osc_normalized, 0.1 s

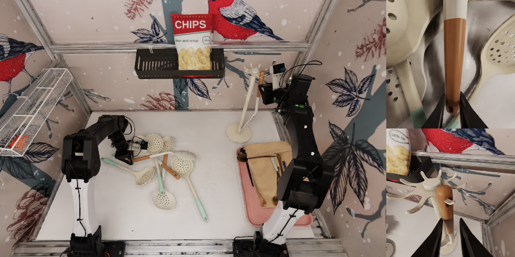R 542 -350 349, 91 29 -28, 31 -95 0, 30. L 385 251 23, -22 -20 -95, -97 -10 24, 21. Camera -113 -56 874, 64 0 -77, -1 -100 0

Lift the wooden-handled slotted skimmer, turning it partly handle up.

[-0.039, -0.017, 0.001, 0.008, 0.003, 0.000, 0.20, -0.001, 0.002, 0.074, -0.009, -0.013, 0.000, 1.00]
